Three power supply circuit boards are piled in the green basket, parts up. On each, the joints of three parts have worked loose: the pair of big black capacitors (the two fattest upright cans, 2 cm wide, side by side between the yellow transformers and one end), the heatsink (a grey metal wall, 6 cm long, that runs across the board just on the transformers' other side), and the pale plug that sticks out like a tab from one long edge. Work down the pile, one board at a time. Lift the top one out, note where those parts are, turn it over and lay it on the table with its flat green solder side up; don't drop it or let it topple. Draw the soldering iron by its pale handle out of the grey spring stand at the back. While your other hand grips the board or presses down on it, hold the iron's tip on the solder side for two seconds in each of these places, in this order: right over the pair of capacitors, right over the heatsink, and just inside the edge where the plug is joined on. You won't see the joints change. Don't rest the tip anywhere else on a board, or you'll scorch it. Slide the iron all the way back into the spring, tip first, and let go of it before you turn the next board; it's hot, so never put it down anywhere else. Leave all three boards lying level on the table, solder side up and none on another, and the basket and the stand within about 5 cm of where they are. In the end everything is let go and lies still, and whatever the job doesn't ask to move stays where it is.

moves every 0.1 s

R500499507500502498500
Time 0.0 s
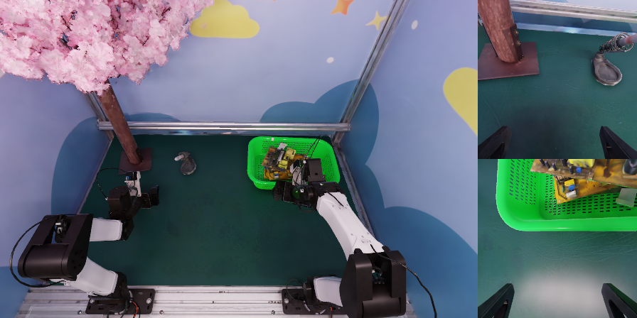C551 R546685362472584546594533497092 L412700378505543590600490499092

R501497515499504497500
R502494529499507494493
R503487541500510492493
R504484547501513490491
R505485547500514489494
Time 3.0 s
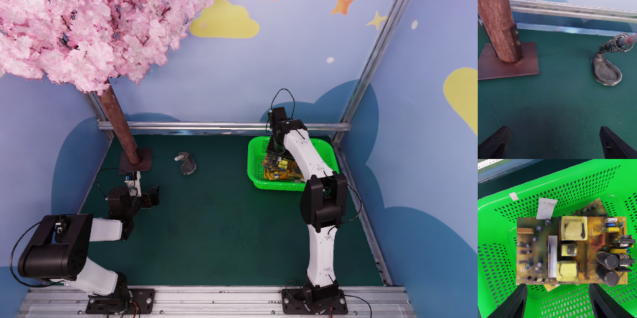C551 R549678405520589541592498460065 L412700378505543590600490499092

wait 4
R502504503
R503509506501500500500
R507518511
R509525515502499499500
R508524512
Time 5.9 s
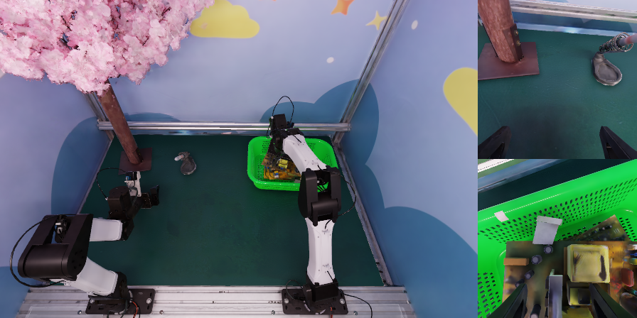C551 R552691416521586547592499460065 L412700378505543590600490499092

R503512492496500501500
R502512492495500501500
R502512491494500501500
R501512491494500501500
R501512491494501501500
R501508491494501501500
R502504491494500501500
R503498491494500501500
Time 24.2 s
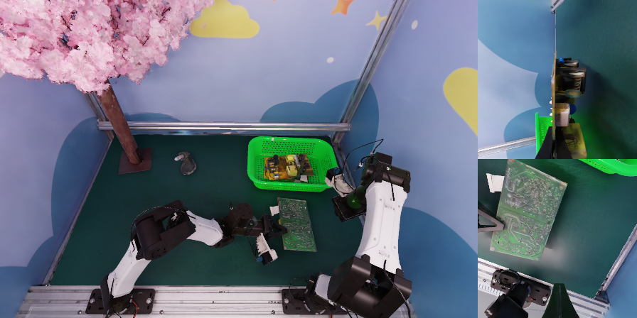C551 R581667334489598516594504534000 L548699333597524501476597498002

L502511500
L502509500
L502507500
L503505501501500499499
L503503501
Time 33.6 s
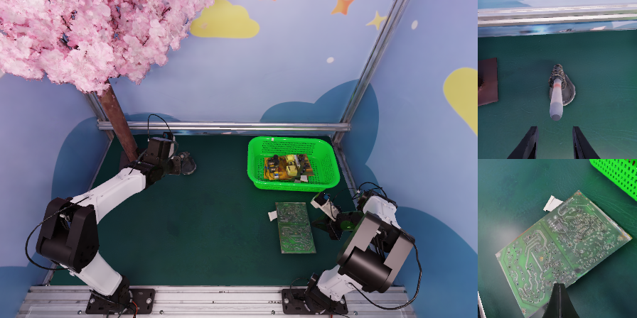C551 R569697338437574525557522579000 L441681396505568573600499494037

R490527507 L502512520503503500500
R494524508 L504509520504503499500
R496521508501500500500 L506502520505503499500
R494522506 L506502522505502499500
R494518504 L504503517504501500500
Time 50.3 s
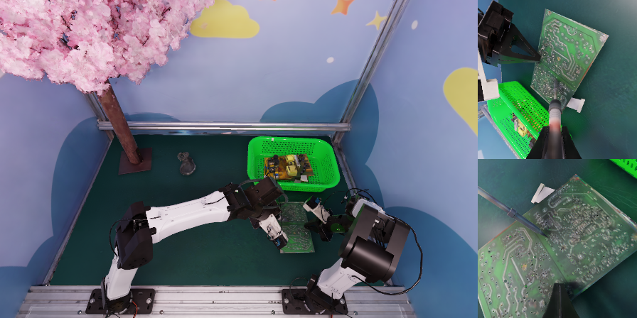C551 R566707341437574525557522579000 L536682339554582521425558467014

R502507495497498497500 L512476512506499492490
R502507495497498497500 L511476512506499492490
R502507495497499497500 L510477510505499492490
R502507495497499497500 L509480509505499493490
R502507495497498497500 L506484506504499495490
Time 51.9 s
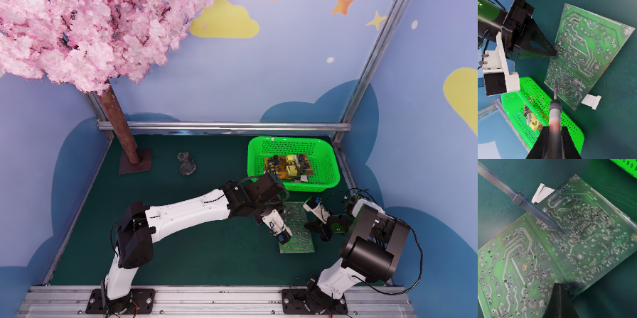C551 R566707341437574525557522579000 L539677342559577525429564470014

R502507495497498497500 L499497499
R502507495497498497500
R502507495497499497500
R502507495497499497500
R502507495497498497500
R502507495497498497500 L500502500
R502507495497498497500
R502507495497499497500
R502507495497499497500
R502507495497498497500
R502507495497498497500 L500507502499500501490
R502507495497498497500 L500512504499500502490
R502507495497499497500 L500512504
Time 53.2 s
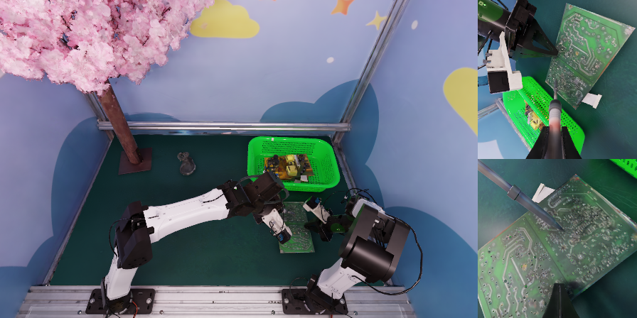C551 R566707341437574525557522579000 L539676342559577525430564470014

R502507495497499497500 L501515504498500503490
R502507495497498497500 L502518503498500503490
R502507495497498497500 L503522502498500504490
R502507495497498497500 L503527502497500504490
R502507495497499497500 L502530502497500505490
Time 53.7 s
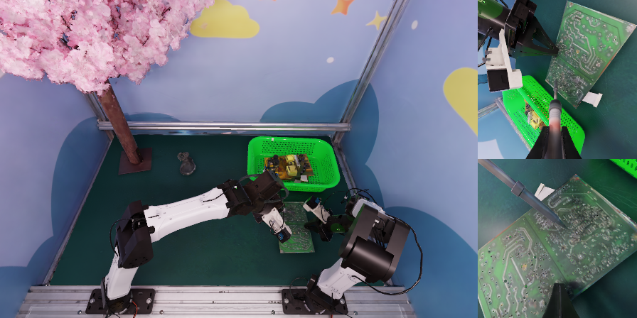C551 R566707341437574525557522579000 L539676343559577525429564470014

R502507495497499497500 L502530501497500506490
R502507495497498497500 L501526501497500505490
R502507495497498497500 L501523501498500504490
R502507495497498497500 L501521501498500504490
R502507495497499497500 L501520501498500503490
R502507495497499497500 L501520501498500503490
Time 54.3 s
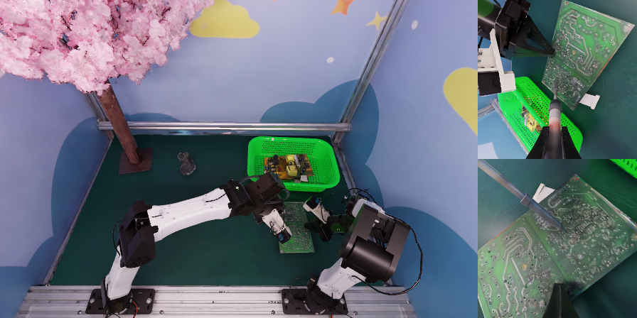C551 R566707341437574525557522579000 L539678343557578525428563469014

R502507495497498497500 L501520501498500503490
R502507495497498497500 L501518501498500503490
R502507495497498497500 L501513500
R502507495497499497500 L500506500
R502507495497499497500 L499504500
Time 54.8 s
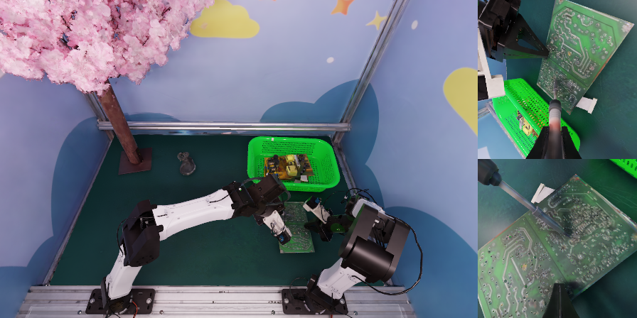C551 R566707341437574525557522579000 L539682343556579524427561469014

R502507495497498497500 L499504500
R502507495497498497500 L499504499
R502507495497498497500 L498504499
R502507495497499497500 L498504499
R502507495497499497500 L498504499
R502507495497498497500 L498504499
R502507495497498497500 L498503499
R502507495497498497500 L499503499
R502507495497499497500 L499503499
R502507495497499497500 L499503499
R502507495497498497500 L499503499
R502507495497498497500 L499503499
R502507495497498497500 L499503499
R502507495497499497500 L499503499
R502507495497499497500 L499503499
R502507495497498497500 L499503499
R502507495497498497500 L499503499
R502507495497498497500 L499503499
R502507495497499497500 L499503499
R502507495497499497500 L499503499
R502507495497498497500 L499503499
R502507495497498497500 L499502499
R502507495497498497500 L499502499
R502507495497499497500 L499502499
R502507495497499497500 L499502499
R502507495497498497500 L499502499
R502507495497498497500 L497488499501500498490
R502507495497498497500 L496474498502500495490
R502507495497499497500 L493462497503500493490
R502507495497499497500 L490449497504500491490
R502507495497498497500 L482447500505500490490
R502507495497498497500 L478447504505500489490
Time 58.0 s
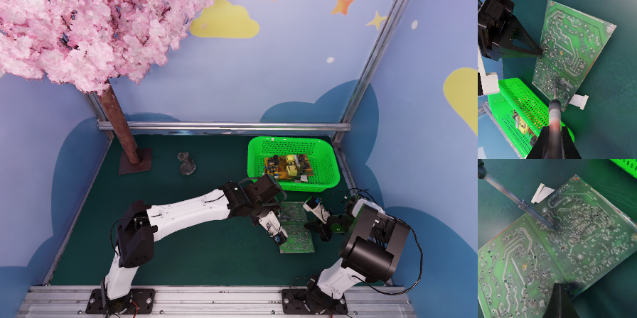C551 R566707341437574525557522579000 L534682341554581522426559467014

R502507495497498497500 L476451510506500488490
R502507495497499497500 L480453512507501487490
R502507495497499497500 L486457511508501487490
R502507495497498497500 L494459510508502487490
R502507495497498497500 L499462509508502488490
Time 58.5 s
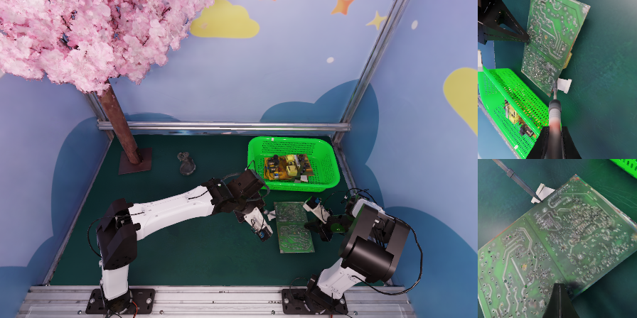C551 R566707341437574525557522579000 L524682344554582522426558465014

R502507495497498497500 L500464508508502489490
R502507495497499497500 L500466508508502490490
R502507495497499497500 L500466508508501491490
R502507495497498497500 L501469508507501492490
R502507495497498497500 L501472508507500493490
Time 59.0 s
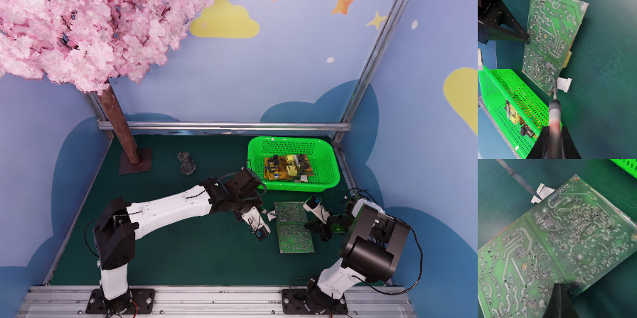C551 R566707341437574525557522579000 L523682345555581521427559466014

R502507495497498497500 L501475508507500494490
R502507495497499497500 L501476508507500494490
R502507495497499497500 L501475507507500494490
R502507495497498497500 L501475507506500494490
R502507495497498497500 L501475507506499494490
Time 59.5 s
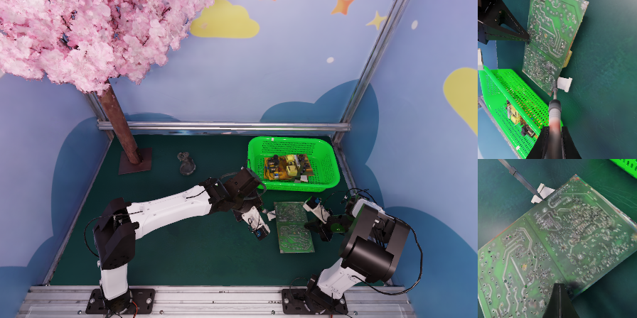C551 R566707341437574525557522579000 L523682345556580521427560467014

R502507495497498497500 L501475507506499494490
R502507495497499497500 L501475506506499494490
R502507495497499497500 L501476506506499494490
R502507495497498497500 L502476506506500494490
R502507495497498497500 L505478504505500494490
R502507495497498497500 L506483503504500495490
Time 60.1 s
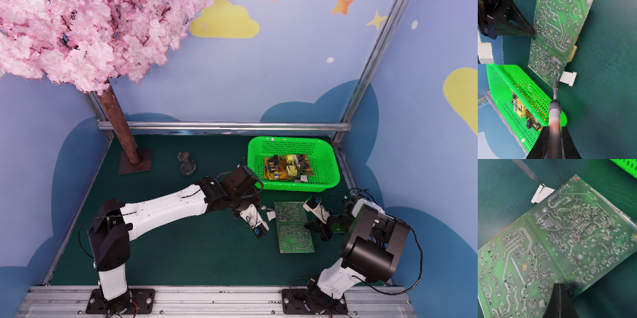C551 R566707341437574525557522579000 L522678346558578524429563469014

R502507495497499497500 L505490502502500497490
R502507495497499497500 L504495501
R502507495497498497500 L504497500
R502507495497498497500 L503497500
R502507495497498497500 L503497500
R502507495497499497500 L503498500
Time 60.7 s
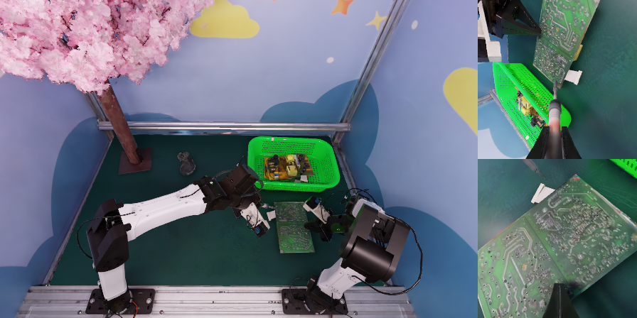C551 R566707341437574525557522579000 L523676347559576526430565469014

R502507495497499497500 L502499500
R502507495497498497500
R502507495497498497500 L500503499
R502507495497498497500 L500503499
R502507495497499497500 L500503499
R502507495497499497500 L500503500
R502507495497498497500 L500503500
R502507495497498497500 L500503500
R502507495497498497500 L500502499
R502507495497499497500 L500502499
R502507495497499497500 L501509500499500502490
R502507495497498497500 L502513501
R502507495497498497500 L503517502498500503490
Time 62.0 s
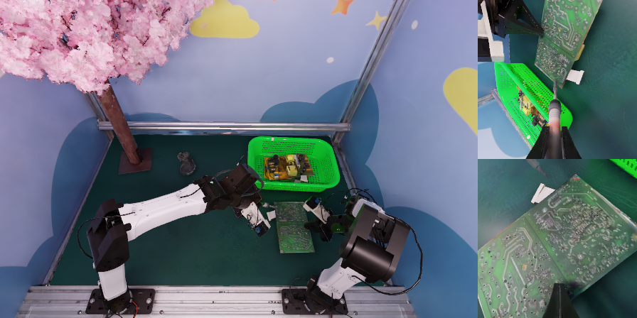C551 R566707341437574525557522579000 L523676347559576526430565469014

R502507495497498497500 L503518502498500503490
R502507495497499497500 L503518502498500503490
R502507495497499497500 L503514502499500503490
R502507495497498497500 L503511502
R502507495497498497500 L502511501499500503490
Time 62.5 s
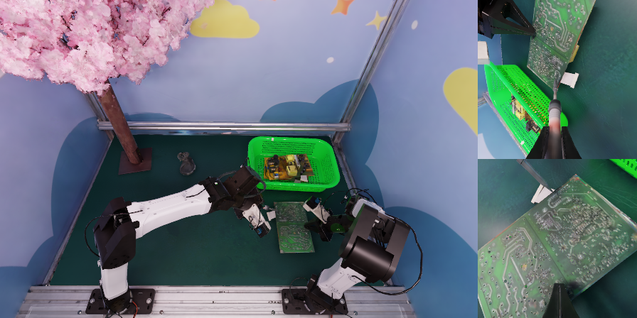C551 R566707341437574525557522579000 L524681348557578524428562468014

R502507495497498497500 L500512500499500503490
R502507495497499497500 L500511500
R502507495497499497500 L499509500
R502507495497498497500 L499509500
R502507495497498497500 L499509500
R502507495497498497500 L499509500
R502507495497499497500 L499509500
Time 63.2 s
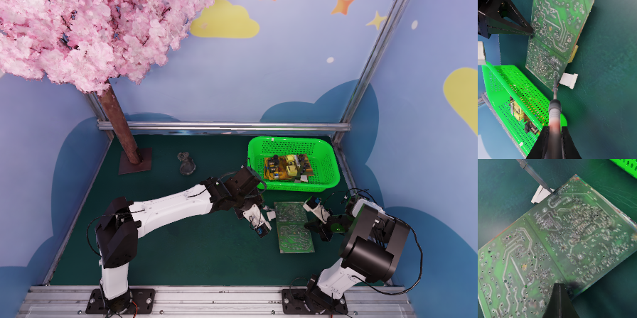C551 R566707341437574525557522579000 L524682348556579524428561468014

R502507495497499497500 L499508500
R502507495497498497500 L499505499
R502507495497498497500 L499505499
R502507495497498497500 L499505499
R502507495497499497500 L498505499
R502507495497499497500 L498504499
R502507495497498497500 L498504498
R502507495497498497500 L498504498
R502507495497498497500 L498504499
R502507495497499497500 L498504499
R502507495497499497500 L498504499
R502507495497498497500 L497504498
R502507495497498497500 L497504498
R502507495497498497500 L497504498
R502507495497499497500 L498503498
R502507495497499497500 L498504499
R502507495497498497500 L498503499
R502507495497498497500 L498503499
R502507495497498497500 L499502499
R502507495497499497500 L499503499
R502507495497499497500 L499503499
R502507495497498497500 L499502499
R502507495497498497500 L499502499
R502507495497498497500 L499502499
R502507495497499497500 L499502499
R502507495497499497500 L499502499
R502507495497498497500 L499502499
R502507495497498497500 L499502499
R502507495497498497500 L498495498500500499490
R502507495497499497500 L497488498501500498490
R502507495497499497500 L495475496502500495490
R502507495497498497500 L494462494503500492490
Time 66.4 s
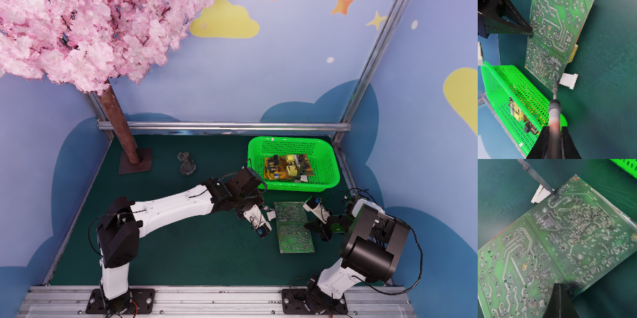C551 R566707341437574525557522579000 L524682348556579524428561468014

R503499494497498497500 L489452495504498490490
R503490494497498497500 L487443499505497488490
R504475494497499497500 L483442507506493487490
R504460495497499497500 L481441514508490486490
R504456498 L482446518508489486490
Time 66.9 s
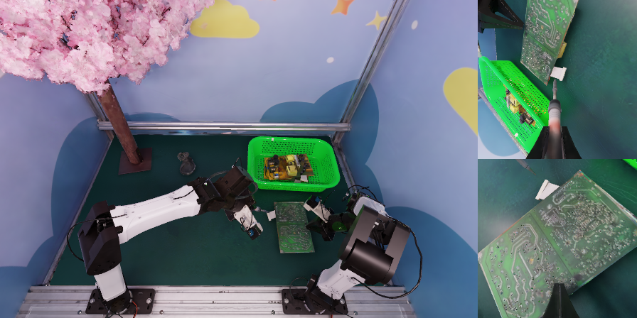C551 R567703340439577521557523579000 L515677345554580526428560464014

R501454508501504498500 L478448522508487487490
R497457514500507498500 L475449524509485487490
R495461525499512497500 L469448526509484487490
R496463534499516495500 L467445527510483487490
R498468538499519494500 L467445527510482487490
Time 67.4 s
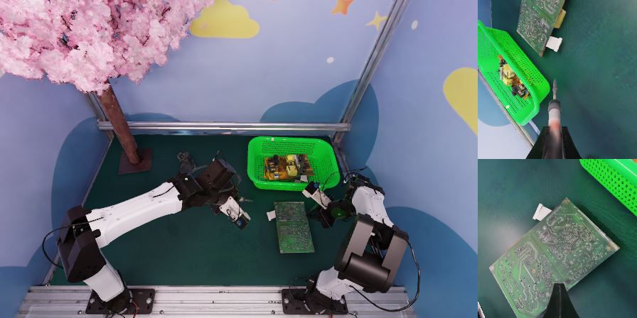C551 R565693347446581522563522574000 L501672351549580536435561453014

R500470543500521493500 L467447526510482488490
R502471546501522493500 L466451525510483488490
R503472548502522492500 L464454525510483489490
R504476549502522492500 L463456525510482489490
R504480549501522493500 L464456525511482489490
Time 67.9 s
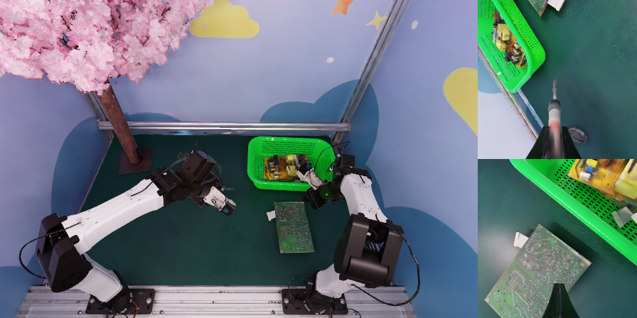C551 R563688361460587527579518558000 L486668358540579546446561442014

R504483550501522493514 L464458525511482489490
R504482550502522492512 L464459526512483489490
R504483551503522492521 L464461526512483489490
R504484551504522492512 L464462526513483489490
R505486551504522492519 L464463526513483489490
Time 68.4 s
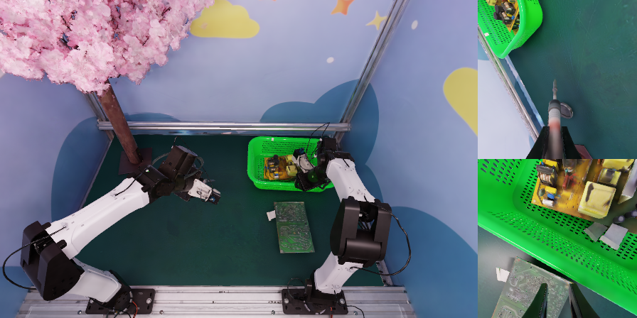C551 R562689376476593529592511539027 L469668364530579554459561433014

R505488551504522491513 L464464526514483490490
R504489552504521491518 L464464528515483490490
R504490552504521491512 L465465528516483490490
R505489544504519493512 L465465530516483490490
R506488534504516495506 L465465530517482490490
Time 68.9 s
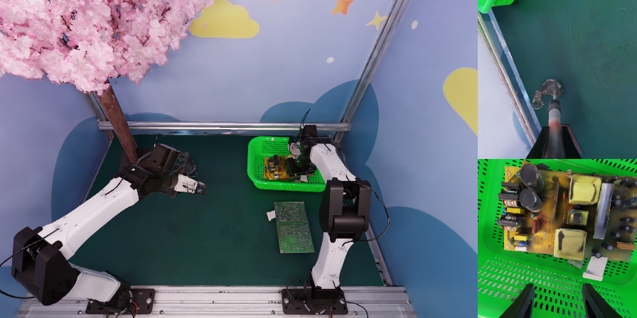C551 R561692393494595530598501518052 L453671370518579558473561425014

R507486520504511497500 L466464531518483490490
R506484513505507498500 L468465529518484491490
R505483509505504499500 L477462526518488492490
R503482510505503500500 L484462527518490492490
R502482510506502501500 L489464527518492492490
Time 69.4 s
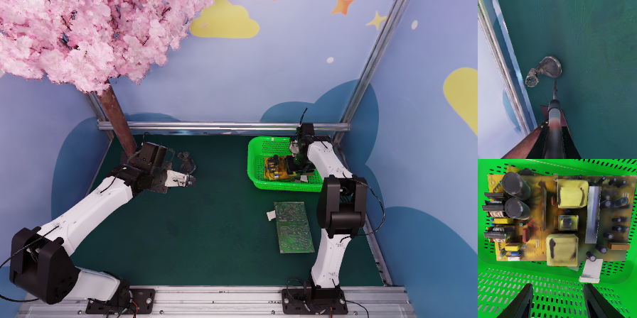C551 R562693394498596529599498511054 L441673375509578562486563423014

R502482510506501501500 L490467527517493493490
R502485509505501501500 L492469526516494493490
R502487507504500500500 L495470524516495494490
R501491504503500500500 L498471524515496494490
R500495501 L500472524515497494490
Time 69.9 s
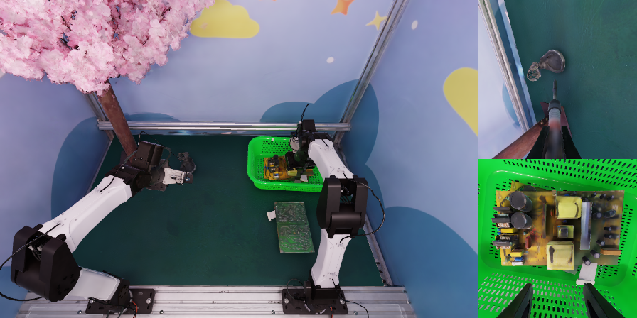C551 R562689397498594533599498511054 L438674378507577564489564424014

R500497500 L501472525515497494490
R500497499 L501472525515497494490
R500497499 L502471524515497494490
R500497499 L501469522515497494490
R500498500 L501468520515497495490
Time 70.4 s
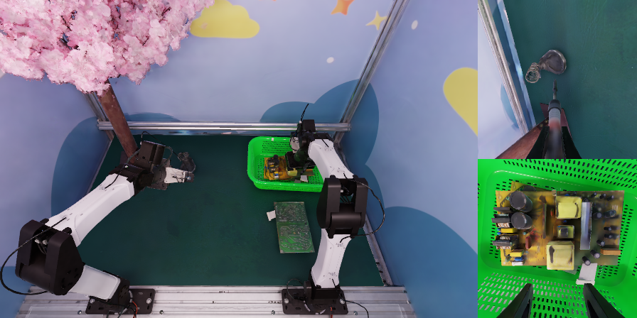C551 R562689397498594533599498511054 L438676380506577564490564424014

R500498499 L500466519515497495490
R500498500 L501467518515497494490
R500498500 L501467518515498494490
L501467518515498494490
L501469516514498495490
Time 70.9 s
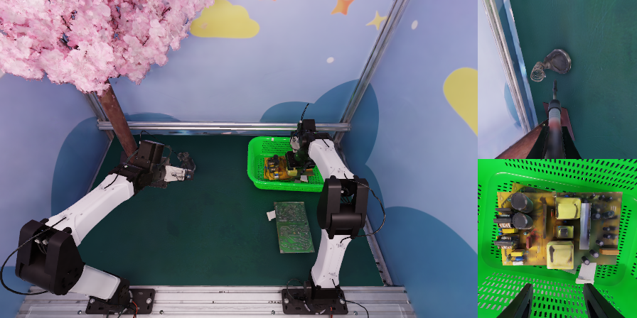C551 R562688397498594533599498511054 L438674382507574567492567426014

L502472513512499496490
L502476509509499497490
L501482506507499498490
L501489504504500499490
L500493503
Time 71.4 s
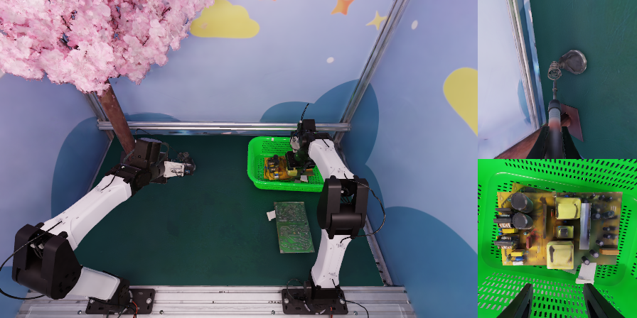C551 R562688397498594533599498511054 L439669384508568573495573432014

L500496502
L500497501
L501498501
hold
hold
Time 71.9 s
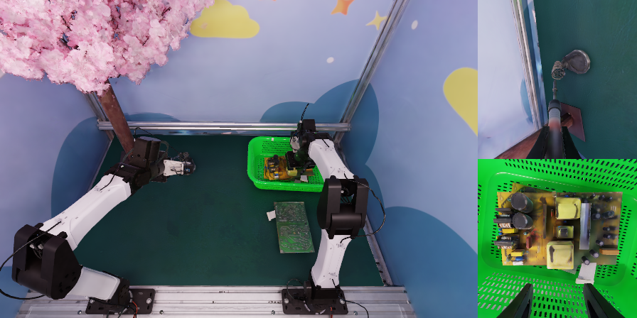C551 R562688397498594533599498511054 L439667385508567574495574433014

L500502499
L500502499
L500502499
L500502499
L500502499
L500502499
L499504501
L499506503
R500503500 L499509506499501500490
R500504500 L499511509
R501507501501500501500 L501513510
